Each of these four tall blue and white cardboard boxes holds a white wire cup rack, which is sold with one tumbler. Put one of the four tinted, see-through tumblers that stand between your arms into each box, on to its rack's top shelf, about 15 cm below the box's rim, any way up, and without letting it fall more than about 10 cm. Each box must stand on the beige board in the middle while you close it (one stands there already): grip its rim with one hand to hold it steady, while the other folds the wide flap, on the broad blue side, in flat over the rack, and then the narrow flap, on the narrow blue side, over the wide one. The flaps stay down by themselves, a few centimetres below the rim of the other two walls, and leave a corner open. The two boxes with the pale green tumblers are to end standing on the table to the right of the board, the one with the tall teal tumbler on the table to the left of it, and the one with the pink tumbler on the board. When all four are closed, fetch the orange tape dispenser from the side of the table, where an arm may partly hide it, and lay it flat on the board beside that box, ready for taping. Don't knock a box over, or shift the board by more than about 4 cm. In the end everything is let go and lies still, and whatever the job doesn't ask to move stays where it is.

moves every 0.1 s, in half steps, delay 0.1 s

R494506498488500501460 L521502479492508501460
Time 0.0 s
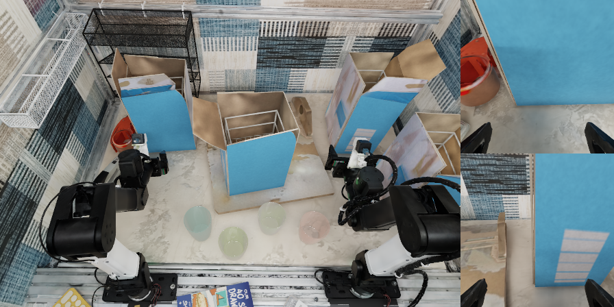C556 R590683382507510599600501492094 L430698389497545589600499503093

R488510495476498500460 L541504455484516501460
R482510495470498500460 L554504442482520501461
R478490501470498500474 L564490440486526503481
R476486502468498500483 L568488437486526503490
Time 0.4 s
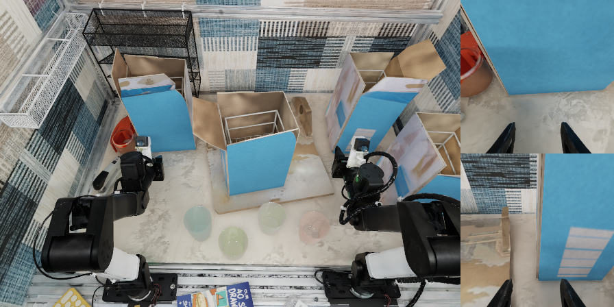C556 R588683381505518598600500495039 L435697383502550587600500498041

R476480500468498500500 L570484433486528503500
R484492497474500500500 L551490451488522503500
R482488497472500500500 L549492451488520503500
R480480497472500500500 L555496446486522503500
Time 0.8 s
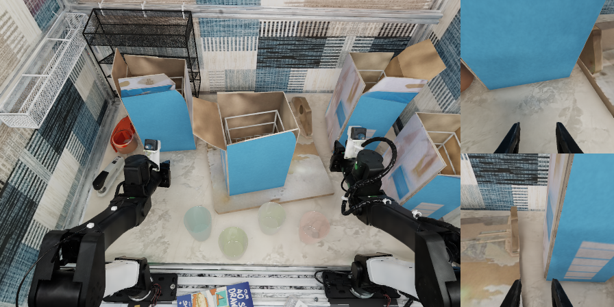C556 R584677382503528596600499497029 L444692376512552585599500486036

R472450500476498502500 L568482439490526503500
R482454499484500501500 L547484455494518502500
R480456495482500501500 L545486455492518505500
R476456494476498500500 L549486453492518505500
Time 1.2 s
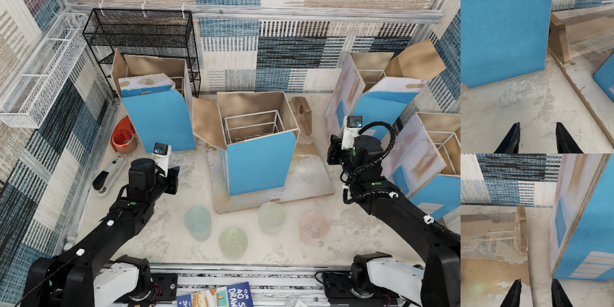C556 R579671383500536593600499500029 L453689368521554581597500475036

R466434498476496500500 L563472446494522504500
R478442497484500501500 L542468463498514502500
R478454493482500499500 L540466469500512502500
R475468492474500498500 L546464467500514502500
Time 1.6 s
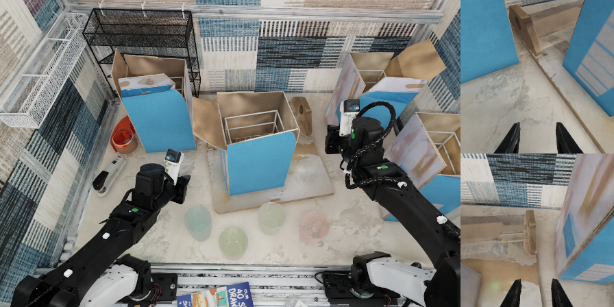C556 R574660384497544590600499504029 L463687360531557576593501462036

R466446498474498498500 L561458458500518502500
R476450500482500499500 L546456471502514500500
R480460493482500499500 L544462473502512500500
R479470489478500497500 L548470467502514500500
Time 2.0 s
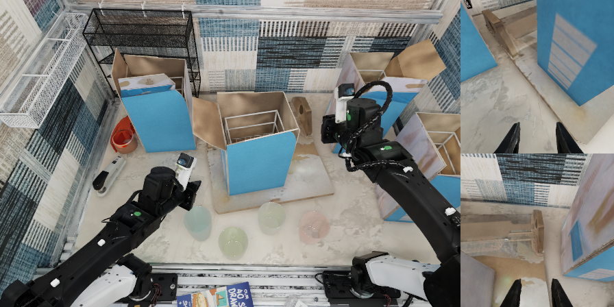C556 R568651385494550586600500507029 L472684354539558572588501452036

R470456494476498498500 L565468458502520500500
R476458496482500499500 L552464468504514498500
R477462491484500499500 L552466474504514498500
R475470490482502497500 L556472472502516498500
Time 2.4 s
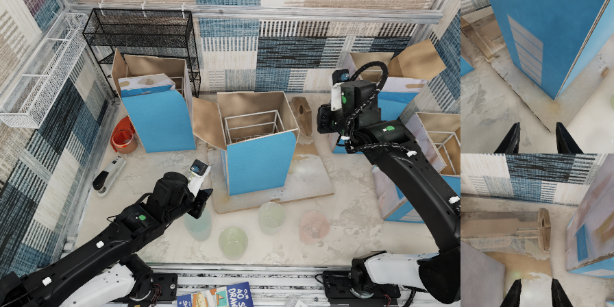C556 R563644385492557582600500509029 L481682347547559566581502441036

R467462492482500497500 L572476465500522500500
R474466494486500499500 L558476474500518500500
R477470489486502499500 L561478480500518500500
R475474490486502497500 L567480480498520502500
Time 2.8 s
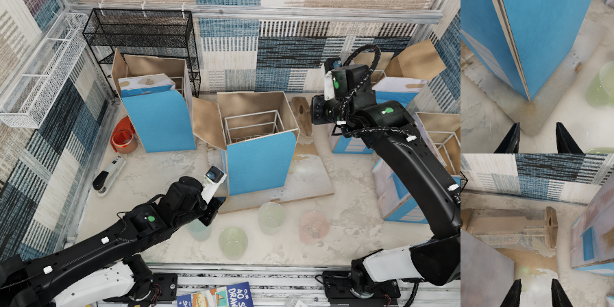C556 R557637386490562578599501512029 L492682341554561558572502431036

R463468492486500497500 L582482474496526504500
R476478494490500497500 L565480484500518500500
R481486489490502497500 L565482486498520502500
R481490487490502497500 L575484485496524502500
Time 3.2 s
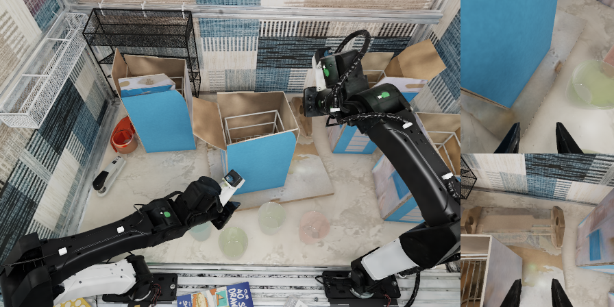C556 R551633386489566574599501514029 L501683337557566549564502423036

R471484490490500499500 L593482484494530504500
R467484492492500499500 L599486481494534506500
R473490490492502499500 L599488479495536508500
R475494488492502497500 L597492480495538510500
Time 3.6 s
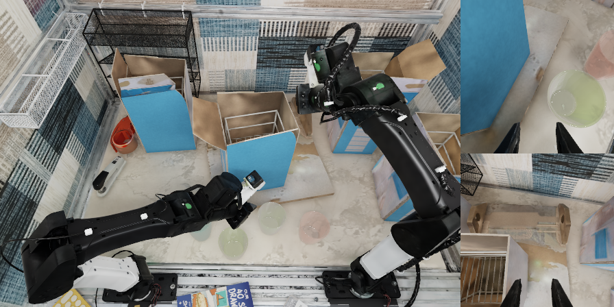C556 R546630385487569571599501516029 L514683335559570539554502416036

R479498489494502496500 L597494480495538510500
R481498491 L595494482495536510500
R485500491496502496500 L595496482495536510500
R492498495 L567496484497528508500
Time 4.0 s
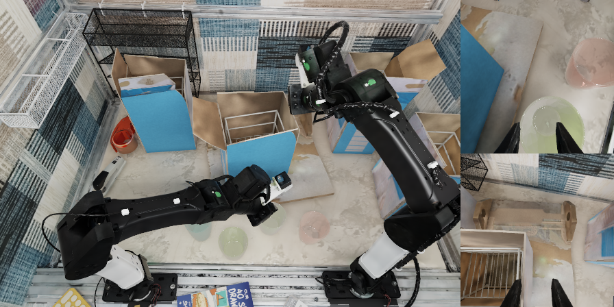C556 R541630383487571569598501518029 L530684334560575527539501408036

R494496498 L565498484497528508500
R496496498 L567500484497528508500
R494496498 L577500487497528508500
R494496498500502500500 L565502484496526506500
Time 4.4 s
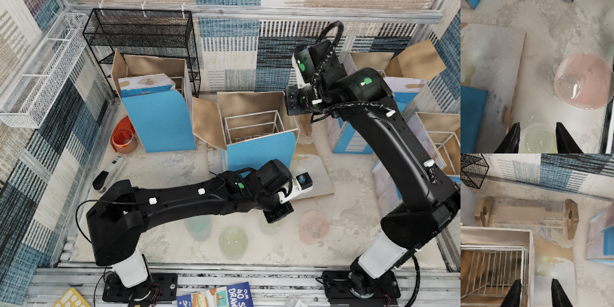C556 R540630383487572568598501518029 L541684333560578519528501404036

R496496500 L549504483496522506500
R498494500 L541502485498520506500
R498494500 L539502485498518504500
R498494500 L535502486498516504500
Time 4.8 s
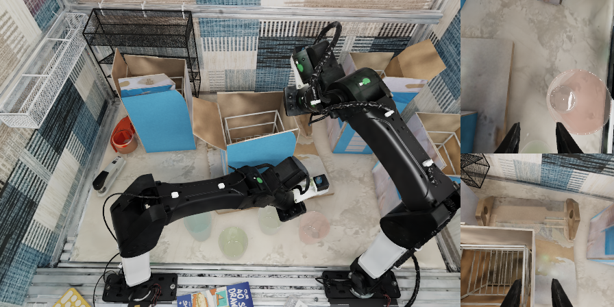C556 R539630382487572568598501518029 L549685333559580513520501402036

R498494500 L529502486498514504500
R498494500 L525502488498512504500
L525500488498512502500
L523500488498512502500
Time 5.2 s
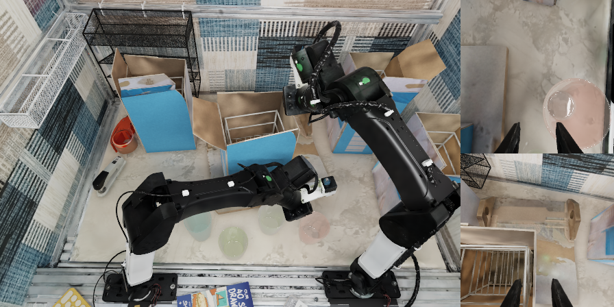C556 R539630382486572568598501518029 L553686333558581510516501401036

L525500488498512502500
L521500489498510502500
L515500487498508500500
L509500487498508500500
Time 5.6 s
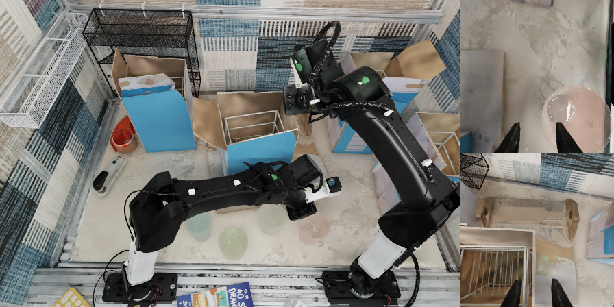C556 R539630382488572568599501517029 L555687333557582509513501401036

L507498489498508500500
L507498489498506500500
L507498489498506500500
L507498491
